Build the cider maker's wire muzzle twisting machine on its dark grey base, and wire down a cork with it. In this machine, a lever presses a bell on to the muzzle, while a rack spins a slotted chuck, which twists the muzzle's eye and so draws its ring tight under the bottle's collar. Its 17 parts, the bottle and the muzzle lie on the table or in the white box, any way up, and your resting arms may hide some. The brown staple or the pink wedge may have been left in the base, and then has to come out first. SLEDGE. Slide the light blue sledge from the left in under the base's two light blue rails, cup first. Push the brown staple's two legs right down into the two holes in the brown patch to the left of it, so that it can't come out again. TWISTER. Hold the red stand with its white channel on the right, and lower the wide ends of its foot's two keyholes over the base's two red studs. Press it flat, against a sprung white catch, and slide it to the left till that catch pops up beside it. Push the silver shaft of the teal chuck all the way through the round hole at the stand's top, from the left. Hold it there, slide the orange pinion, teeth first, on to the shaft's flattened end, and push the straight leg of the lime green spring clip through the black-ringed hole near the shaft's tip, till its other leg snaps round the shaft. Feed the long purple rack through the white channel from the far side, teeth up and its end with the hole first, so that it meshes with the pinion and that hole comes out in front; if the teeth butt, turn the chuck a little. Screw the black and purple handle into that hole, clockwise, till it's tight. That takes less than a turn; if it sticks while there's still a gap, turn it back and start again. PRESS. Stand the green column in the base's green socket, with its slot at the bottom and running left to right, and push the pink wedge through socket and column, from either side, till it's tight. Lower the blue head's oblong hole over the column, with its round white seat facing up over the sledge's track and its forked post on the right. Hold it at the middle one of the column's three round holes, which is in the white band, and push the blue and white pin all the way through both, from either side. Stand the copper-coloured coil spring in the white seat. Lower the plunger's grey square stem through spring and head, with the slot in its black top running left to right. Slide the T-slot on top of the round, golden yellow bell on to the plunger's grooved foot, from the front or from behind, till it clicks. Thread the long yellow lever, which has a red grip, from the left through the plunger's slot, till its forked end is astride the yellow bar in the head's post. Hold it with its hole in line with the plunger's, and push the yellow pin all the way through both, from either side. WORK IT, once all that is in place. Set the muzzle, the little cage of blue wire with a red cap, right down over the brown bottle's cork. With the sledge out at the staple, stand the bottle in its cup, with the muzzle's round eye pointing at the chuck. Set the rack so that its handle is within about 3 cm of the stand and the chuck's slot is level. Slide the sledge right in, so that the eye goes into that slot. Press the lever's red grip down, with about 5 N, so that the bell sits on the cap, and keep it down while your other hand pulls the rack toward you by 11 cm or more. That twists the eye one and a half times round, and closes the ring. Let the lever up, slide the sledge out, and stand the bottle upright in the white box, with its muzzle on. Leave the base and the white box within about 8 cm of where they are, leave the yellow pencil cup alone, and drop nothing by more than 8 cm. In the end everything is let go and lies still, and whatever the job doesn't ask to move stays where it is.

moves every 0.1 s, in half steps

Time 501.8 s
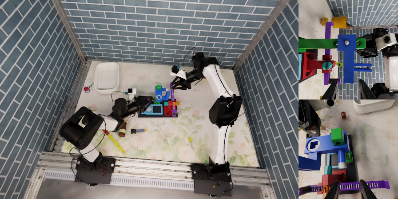C561 R534690376425566500510510599033 L504694354587508549509400501036

R533432505527530512500 L473548488492506543500
R529432506529530514500 L471538492494506543500
R532446499527530516500 L469532495495506541500
R534456495526530518500 L465532495498506542500
R533462489526528518500 L459538494496506545500
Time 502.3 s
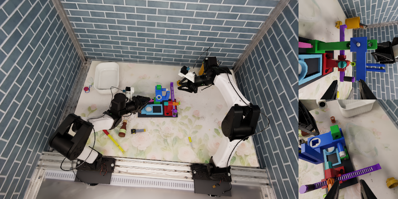C561 R542685373424562521530504595033 L499697354583528548531405501036

R533458487528528520500 L453540494496506547500
R535456483530528519500 L447540495496506547500
R536456479530528519500 L443540495496506549500
R538456477530528519500 L437542493497506552500
R540458474532528521500 L431542496499506554500
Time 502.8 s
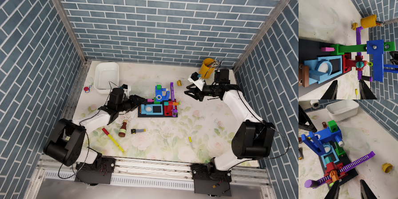C561 R552685365426553541549501587033 L490702356574548547555416498036

R543462468532530521500 L422544499499504558505
R545464464532530521500 L414544499499504560505
R547464462532532521500 L410544500499504562500
R549464460534532519500 L406542502499504562500
R552470453532532519500 L406542502499504562500
